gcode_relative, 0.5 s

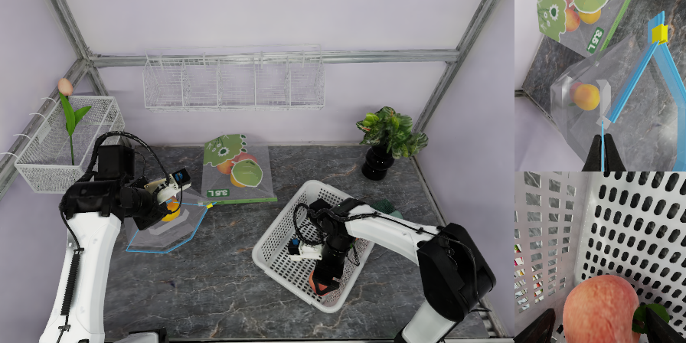R 182 -121 55, -31 16 -94, 87 -35 -35, 84. L 291 290 268, 51 -17 -85, -78 -51 -37, 1. Camera -113 62 872, 64 -1 -77, -1 -100 0

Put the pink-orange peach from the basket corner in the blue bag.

T1 G91 G1 X0.0 Y-0.4 Z0.0 A0.1 B-0.4 C0.4 S48.2
T2 G91 G1 X0.0 Y0.0 Z0.0 A0.0 B0.0 C0.0 S0.0
